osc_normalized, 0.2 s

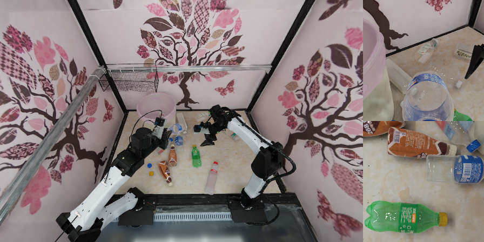R 307 -61 214, -3 61 -79, 99 14 6, 87. L 265 125 351, 79 -52 -32, -54 -84 1, 22. Camera -125 54 897, 64 0 -77, -1 -100 -1

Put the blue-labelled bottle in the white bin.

[-0.008, -0.020, -0.009, -0.023, 0.056, -0.084, -0.97, 0.065, 0.043, 0.128, 0.001, 0.013, 0.052, 0.74]
